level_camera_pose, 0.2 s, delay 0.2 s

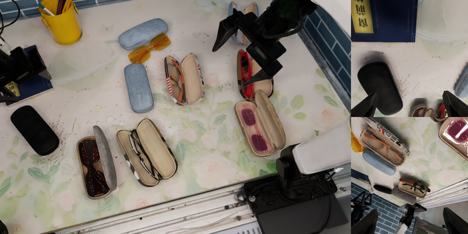R 115 486 416, -49 87 -4, 64 33 -70, 89. L -353 587 437, 17 97 20, 83 -25 50, 88. Camera 694, -1 86 51, 100 1 0
R529621354451587496564533430089 L412647359517597520583475550088

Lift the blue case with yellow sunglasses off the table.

L418639372527592529590465525089
